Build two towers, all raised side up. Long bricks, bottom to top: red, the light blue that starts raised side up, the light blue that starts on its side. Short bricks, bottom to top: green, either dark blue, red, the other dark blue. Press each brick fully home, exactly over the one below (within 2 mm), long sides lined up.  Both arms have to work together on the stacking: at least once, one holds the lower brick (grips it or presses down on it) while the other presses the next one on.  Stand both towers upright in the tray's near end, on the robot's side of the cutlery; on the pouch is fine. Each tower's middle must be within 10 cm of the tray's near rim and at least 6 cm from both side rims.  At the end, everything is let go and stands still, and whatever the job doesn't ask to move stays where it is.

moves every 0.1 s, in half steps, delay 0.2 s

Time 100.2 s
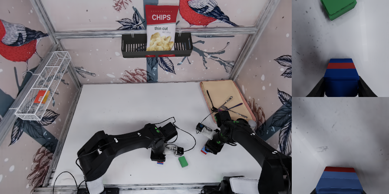C551 R578711335486598510564501576063 L513711320518598497483500401047

R507460475478508500490 L472462490495478521490
R522430511482524498490 L519438489495454518490
R535404558491538497490 L573418489501436512490
R555402601498552497490 L616428488503430505490
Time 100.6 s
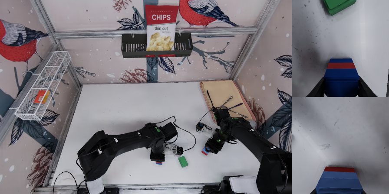C551 R579709334486599503566507575063 L511709320514599496489497401047

R568414616499560496490 L624448486503430505490
R582432616497564495490 L605474491502440503490
R591442615497566495490 L591486495504450502490
R603456611499566496490 L553500500504468502490
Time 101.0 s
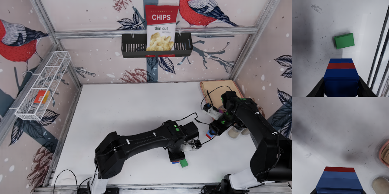C551 R587694352489599508582505556063 L533699317516599500514498401047

R614466609501566494490 L527508504504482502490
R614484596504560495490 L505506507504490502490
R610496590507554495490 L501498509504494502490
R587518564506540498490 L500496507504496502490
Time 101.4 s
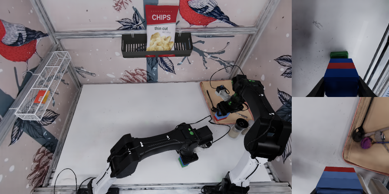C551 R603689374495599512596502526063 L543701316515599502527498404047

R567530548506528498490 L500496507504496502490
R539534522502516499490 L500494507504496499490
R520528508502508499490 L501494509504496499490
R512514504 L500494507
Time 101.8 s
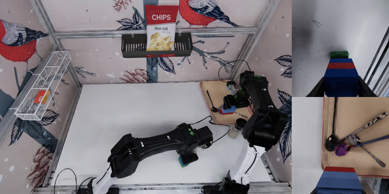C551 R616693383498599513600501506063 L542701316514599502528498404047

R510508500 L501494504
R511494505 L501494504
R511494505 L502494503
R509492503 L501494502
